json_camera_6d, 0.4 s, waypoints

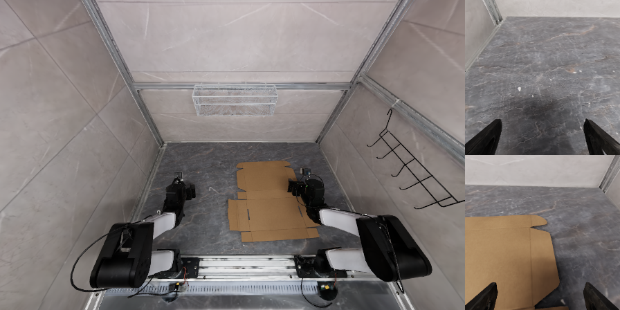R 354 140 820, 6 -39 92, 100 1 -6, 86. L -265 167 817, -15 -31 94, 99 -6 13, 87. Camera 801, 0 -65 -76
{"right": {"position": [0.354, 0.140, 0.820], "rotation": [-0.009, -0.922, -0.387, 0.998, 0.015, -0.059], "gripper": 0.086}, "left": {"position": [-0.265, 0.167, 0.817], "rotation": [-0.019, -0.949, -0.314, 0.989, -0.064, 0.134], "gripper": 0.087}}

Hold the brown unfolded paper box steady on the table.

{"right": {"position": [0.357, 0.153, 0.818], "rotation": [0.017, -0.986, -0.164, 1.000, 0.013, 0.023], "gripper": 0.074}, "left": {"position": [-0.209, 0.180, 0.805], "rotation": [0.088, -0.977, -0.193, 0.994, 0.072, 0.088], "gripper": 0.069}}
